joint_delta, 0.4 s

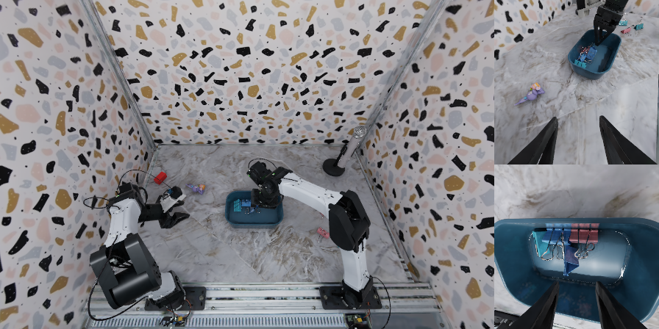R joints 43 118 97 -56 -2 43, 323 3 83, 14 17 -98, -1 -99 -17, 47. L joints 28 82 56 -63 53 88, 265 296 153, 39 -70 -59, -87 -49 0, 59. Camera -123 74 891, 64 -2 -77, -1 -100 2

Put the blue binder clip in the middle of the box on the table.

R504541479574510497501 L500500500500500500501
